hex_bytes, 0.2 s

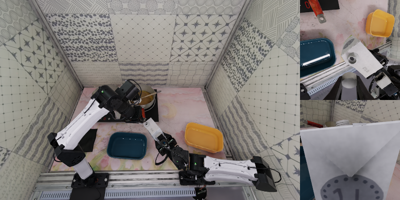R 56 690 304, -53 19 83, 78 -28 56, 50. L -44 576 333, 47 88 5, 88 -45 -18, 24. Camera 890, 1 78 63, 100 -1 0

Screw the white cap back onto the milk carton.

7FD7FE802800800800EE98047FE8058058117FBDB0
